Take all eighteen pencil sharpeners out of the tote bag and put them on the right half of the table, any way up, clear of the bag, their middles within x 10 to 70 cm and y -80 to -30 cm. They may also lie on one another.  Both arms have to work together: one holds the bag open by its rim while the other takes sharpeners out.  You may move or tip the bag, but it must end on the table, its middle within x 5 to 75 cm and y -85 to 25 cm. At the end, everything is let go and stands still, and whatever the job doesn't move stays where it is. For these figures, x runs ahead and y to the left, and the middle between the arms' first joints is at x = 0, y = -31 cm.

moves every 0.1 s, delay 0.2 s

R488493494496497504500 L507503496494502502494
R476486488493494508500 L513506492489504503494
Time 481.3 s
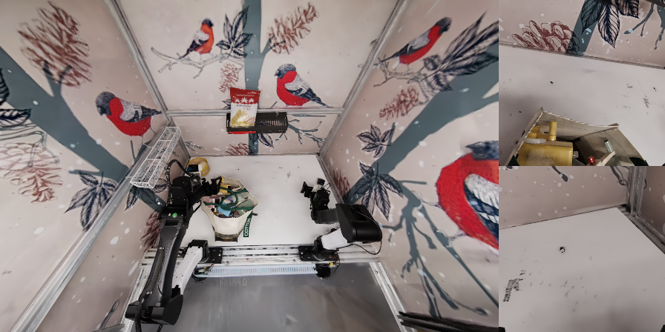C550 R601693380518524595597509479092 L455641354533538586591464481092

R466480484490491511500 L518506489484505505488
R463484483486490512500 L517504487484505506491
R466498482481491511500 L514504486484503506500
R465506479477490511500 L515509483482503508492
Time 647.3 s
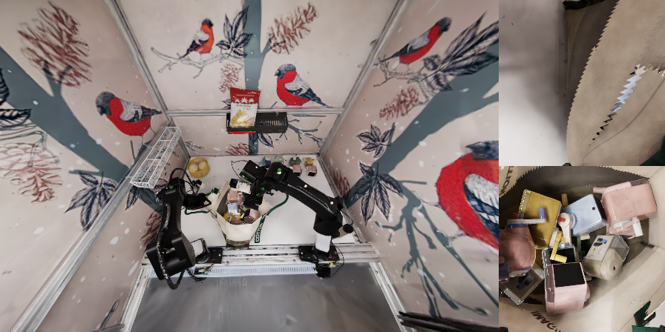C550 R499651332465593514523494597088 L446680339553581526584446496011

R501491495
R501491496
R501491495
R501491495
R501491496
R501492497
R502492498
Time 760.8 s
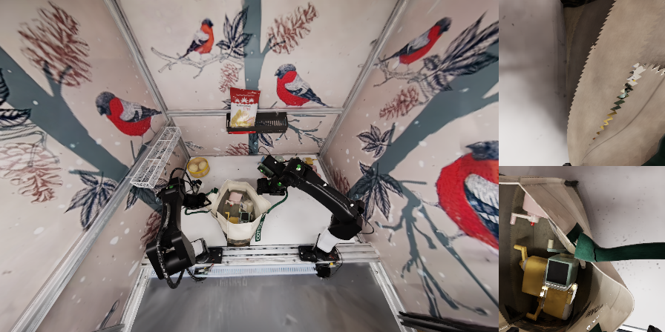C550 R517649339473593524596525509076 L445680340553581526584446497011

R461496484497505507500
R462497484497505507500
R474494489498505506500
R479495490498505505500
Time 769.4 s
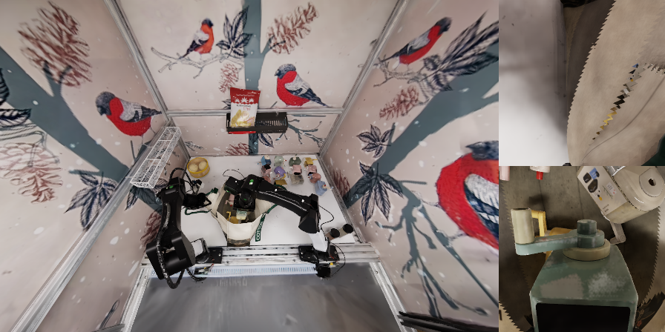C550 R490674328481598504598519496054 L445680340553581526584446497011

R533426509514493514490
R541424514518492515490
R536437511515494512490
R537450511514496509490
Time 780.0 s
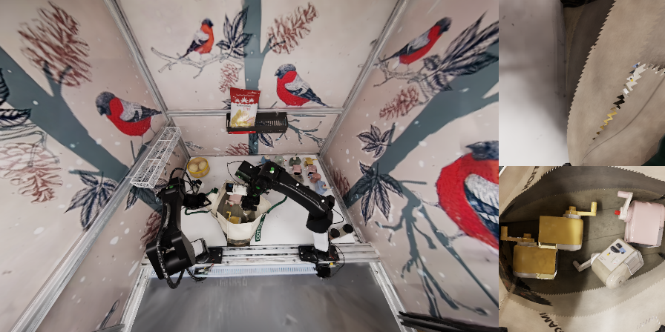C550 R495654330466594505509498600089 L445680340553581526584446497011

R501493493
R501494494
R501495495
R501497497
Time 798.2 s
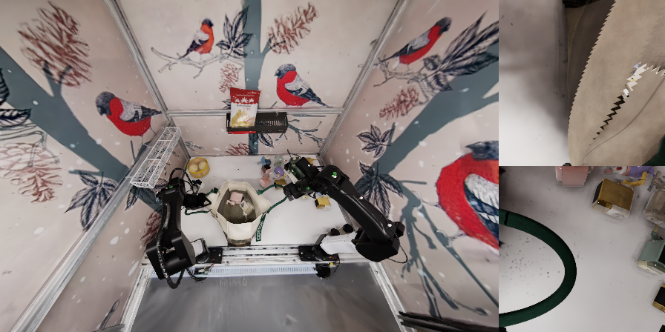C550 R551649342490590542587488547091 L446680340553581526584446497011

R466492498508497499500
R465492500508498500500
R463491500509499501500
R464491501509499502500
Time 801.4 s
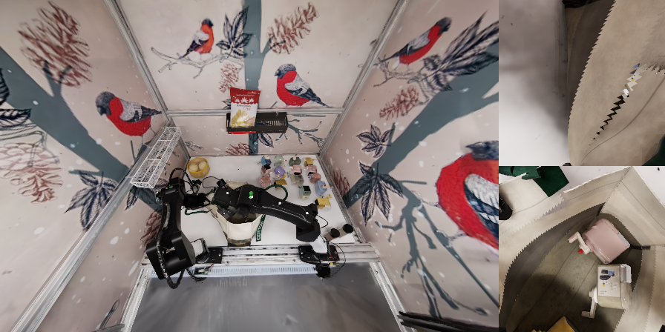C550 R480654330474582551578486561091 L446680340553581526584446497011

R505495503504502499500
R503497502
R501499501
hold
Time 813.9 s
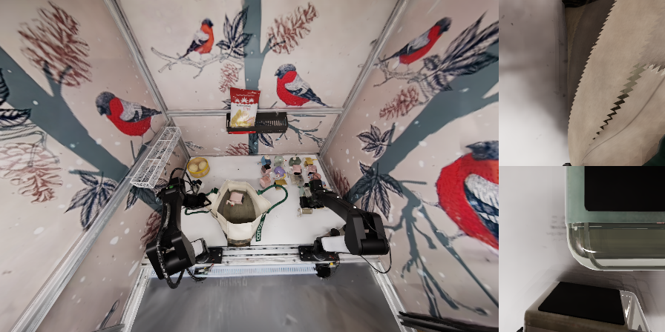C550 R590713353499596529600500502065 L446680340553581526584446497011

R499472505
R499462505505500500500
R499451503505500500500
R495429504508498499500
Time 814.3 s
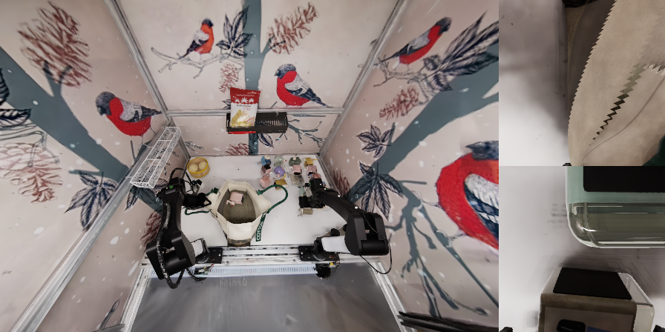C550 R590711351500597523600500502083 L446680340553581526584446497011

R490417501508496498500
R483413495508492496500
R478416490507490495500
R477420487506489493500
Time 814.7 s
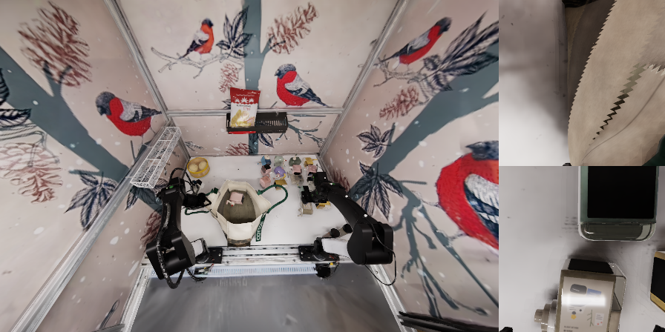C550 R589693353499596529600500505083 L446680340553581526584446497011

R478420486506490493500
R475421485507489493500
R473425485507487493500
R467439483507484492500
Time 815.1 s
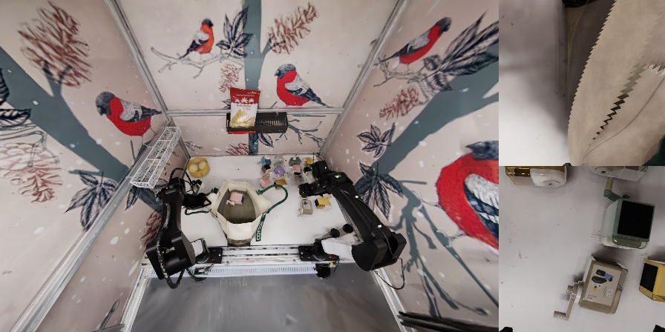C550 R579669352498594535598494520083 L446680340553581526584446497011

R462449483506482492500
R463464483506482493500
R466472486506484495500
R468480488507485496500
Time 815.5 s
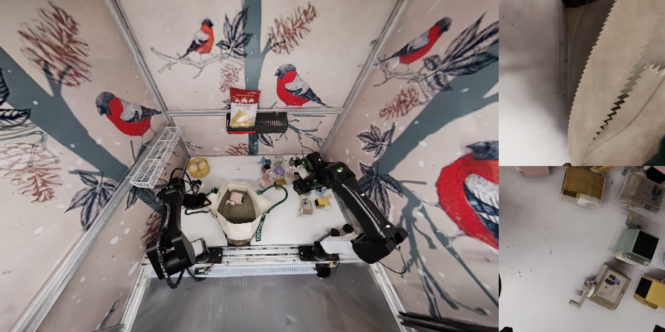C550 R564651349495592539590487542083 L446680340553581526584446497011

R466481490507484498500
R463483492508484499500
R461483493509484500500
R461483494509485501500
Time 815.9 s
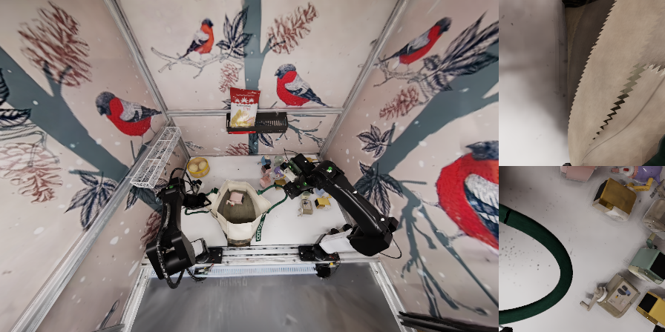C550 R551649345492592538578482559083 L446680340553581526584446497011

R460482496510485502505
R458480498510486503505
R456480498510486504500
R454480498510486504500
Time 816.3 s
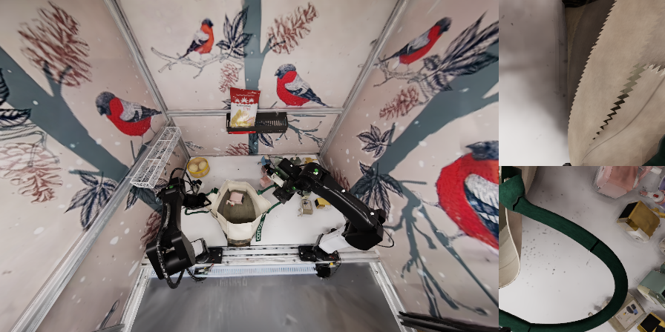C550 R538650341489592537565479573086 L446680340553581526584446497011

R454480497510487505500
R454479497510487505500
R454479496510488505500
R453479496510489505500
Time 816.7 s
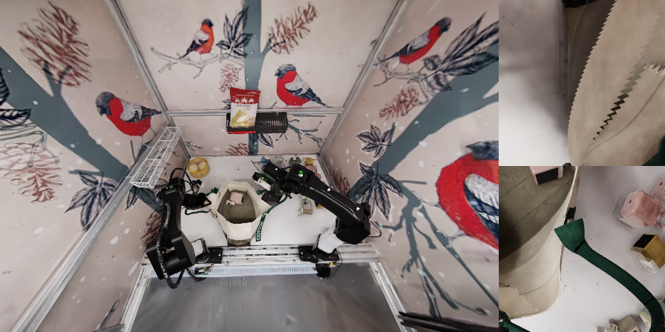C550 R524651339485592537552475582087 L446680340553581526584446497011

R456480496510490505500
R469480498509493506500
R475480499508495506500
R477478500508496506500
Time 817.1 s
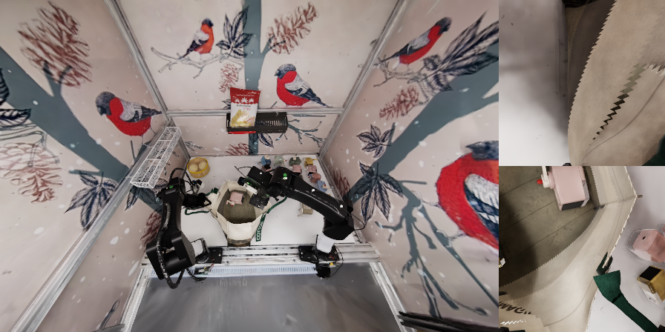C550 R509651337481590538540472587087 L446680340553581526584446497011

R475477499508496506500
R479481497506496505500
R486482497505497504500
R490482497505498504500
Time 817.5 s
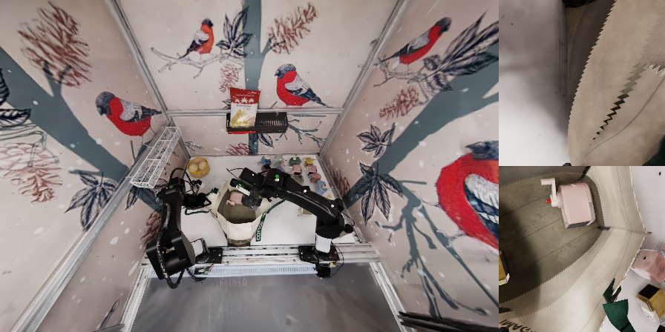C550 R501650336478589540536470588087 L446680340553581526584446497011

R491481497505498505500
R491482497505498504500
R491482497505498504500
R492482498505499504500
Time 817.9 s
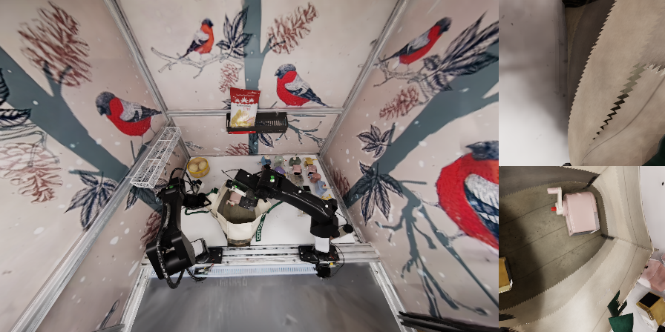C550 R498650336477589540534469589087 L446680340553581526584446497011

R494483497505499504500
R497482498505499505500
R499482498505500505500
R499482499504500505500
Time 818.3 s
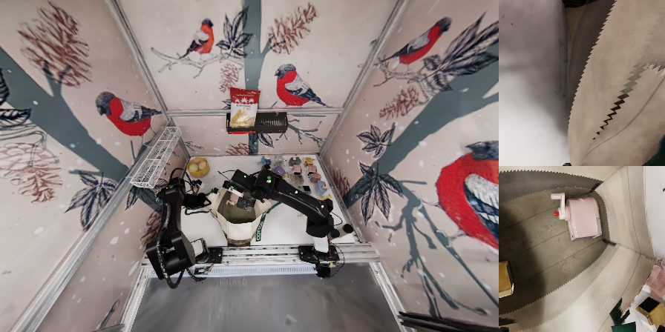C550 R495650336477589540532468589088 L446680340553581526584446497011

R499482499504500505500
R499482499504500505500
R499482499504500505500
R499484499504500505500
R500487499503500504500
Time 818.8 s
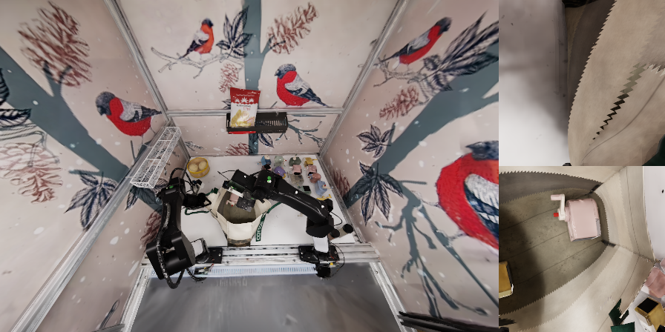C550 R495650335476588541532467589088 L446680340553581526584446497011

R501490500502501503500
R502490500502501503500
R501491500501501503500
R501493499
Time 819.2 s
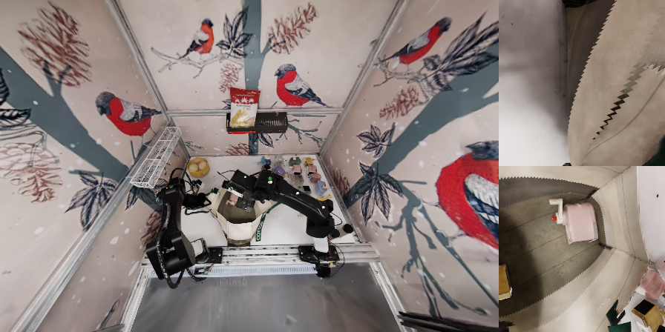C550 R494648335475587543532466588088 L446680340553581526584446497011

R500496499
hold
hold
hold
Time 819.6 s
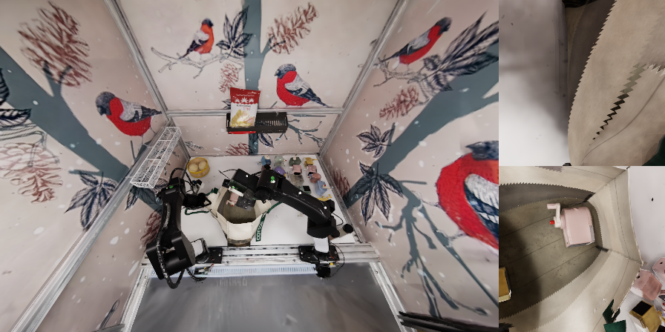C550 R495646335473586544533466588088 L446680340553581526584446497011

hold
R498516504
R495530508
R492541511499500499500
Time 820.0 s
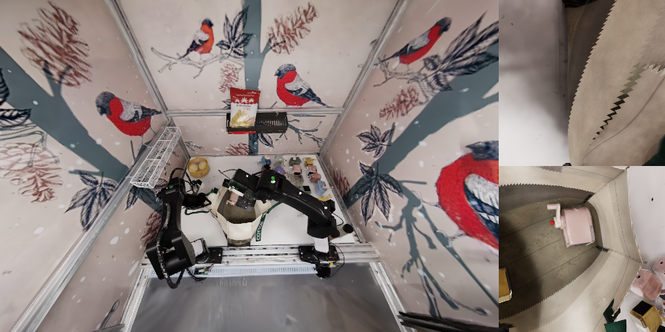C550 R495646335473586544533466588088 L446680340553581526584446497011

R485542515
R482541518500499503500
R483541518500499503500
R483539517500498503500
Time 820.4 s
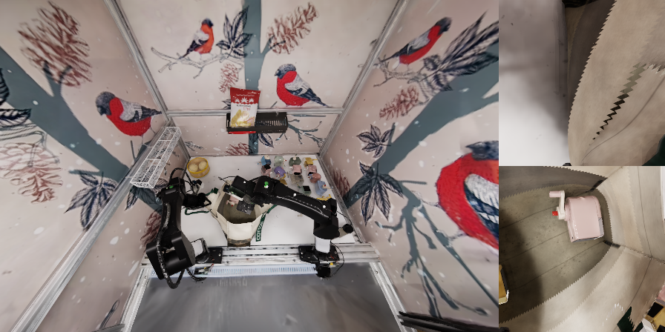C550 R494659336477588543532466588088 L446680340553581526584446497011

R483539516500498503500
R483541516500498503500
R484545517500498502500
R484548518
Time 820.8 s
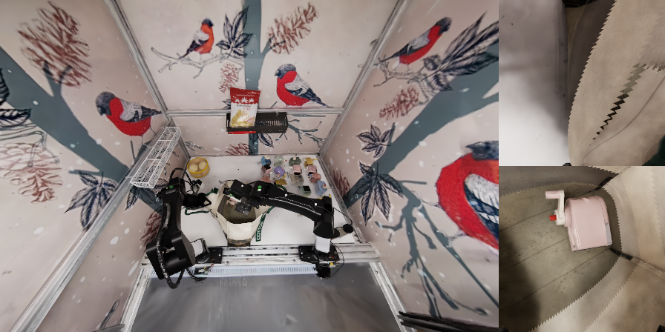C550 R492671341477587543533465588088 L446680340553581526584446497011

R483551521
R484554524
R485555525498498499500
R493551529498498499500
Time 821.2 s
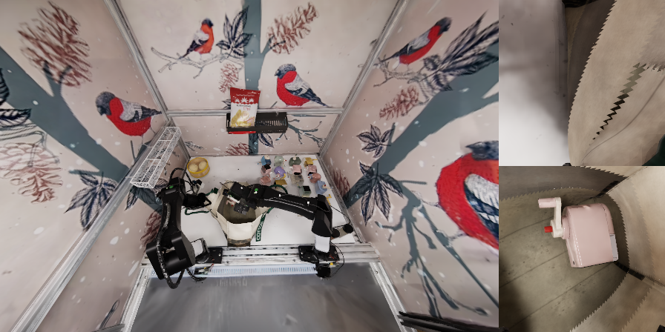C550 R489682346475586544534465587088 L446680340553581526584446497011

R500546532498497499500
R503537526498497499500
R502529519498497499500
R497535516498497499500
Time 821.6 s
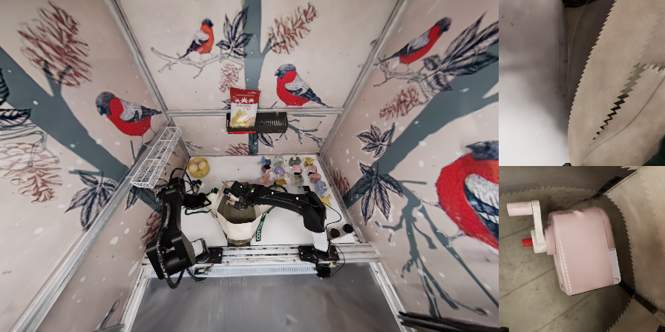C550 R488693354475586544534465587088 L446680340553581526584446497011

R497544517498498497500
R498548518497499496500
R501549517497499495500
R505545518497500495500
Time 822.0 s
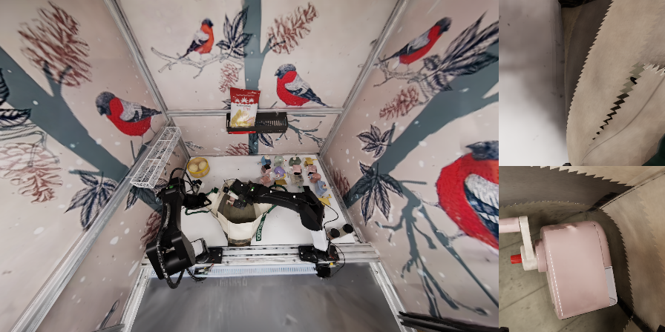C550 R484696357471585544533466588088 L446680340554580526583445497011

R507540519498501495500
R508535518498502496500
R509532517498502496500
R510530516498502495500
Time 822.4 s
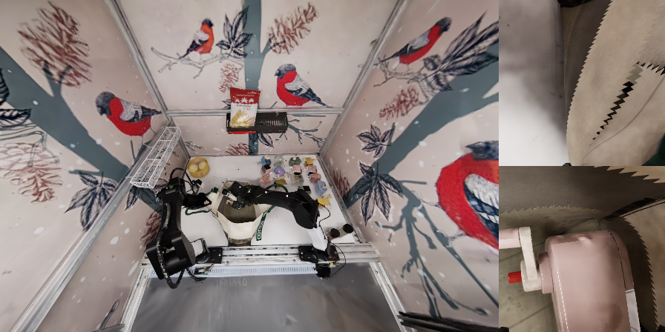C550 R482704359471586542531467589088 L446680340554580526583445497011

R510529516498502495500
R511529516498502495500
R510527516499502495500
R510524516499502496500
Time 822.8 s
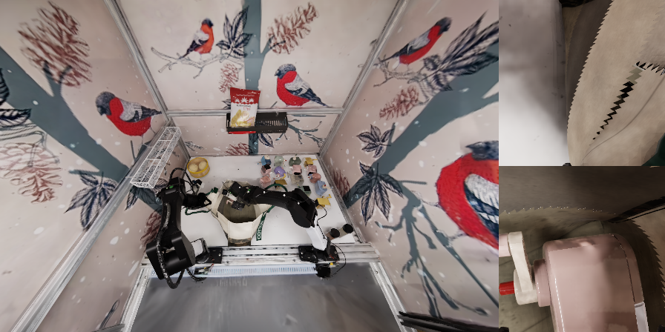C550 R481708360471586542531467589088 L446680340554580526584445497011

R511522515499503496500
R511520514499503496500
R512520514499503495500
R512520514499503495500
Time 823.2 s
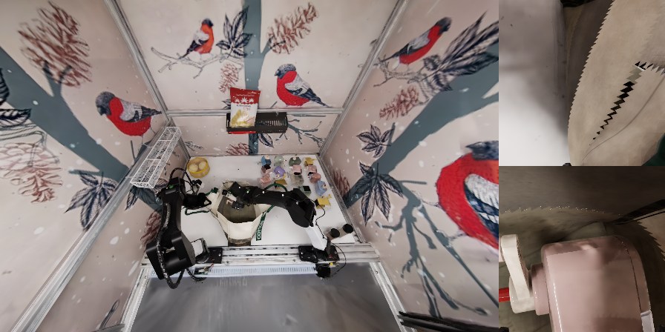C550 R481709361471586541531467589088 L446680340553581526584446497011

R512520514499503495460
R513519511499502495460
R511520504497501495460
R509522499497500495460
R509522499497501495460
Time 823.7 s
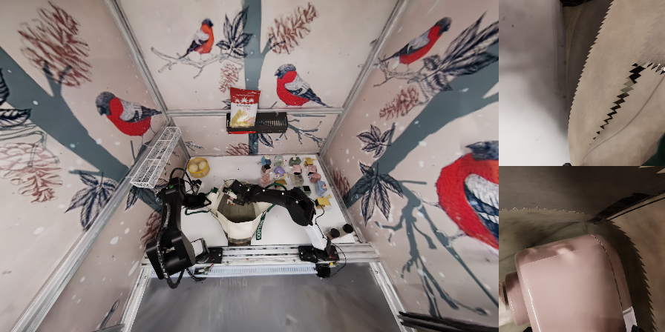C550 R481708365471585544532466588057 L445680340553581526584446497011

R509521498497501495460
R509521499497501495490
R509521499497501495490
R509521499497501495490
R509521498497501495490
R509521499497501495490
R509521499497501495490
R509521499497501495490
R509521498497501495490
R511507495497501495490
R513492492497501495490
R514472486497501495490
R514452481497501496490
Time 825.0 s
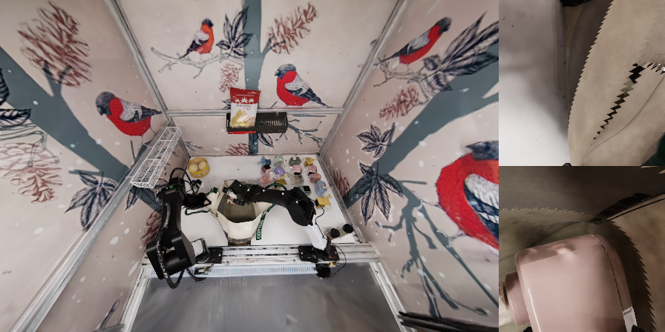C550 R481708365471585544532466588057 L445680340553581526584446497011

R511430475498500497490
R508411472
R503420480503501503490
R504415480504501505490
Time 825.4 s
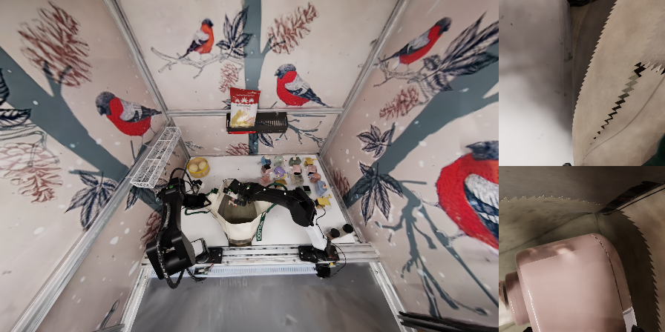C550 R485703361478590539529468590057 L445680339553581525585447494011

R507416476503501503490 L502498501
R507410472503500504490 L502498501
R505426476503499505490 L502498500
R511430475502499505490 L502498500
